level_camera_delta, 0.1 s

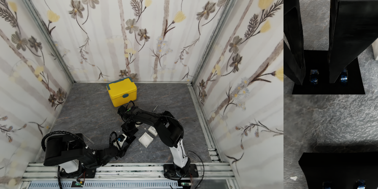R -83 848 332, -20 95 -23, 77 1 -63, 23. L -97 867 297, 56 46 69, 77 1 -64, 59. Camera 888, 1 77 64, 100 -1 0

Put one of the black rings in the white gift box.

R498514502499500499499 L494509498499500504494
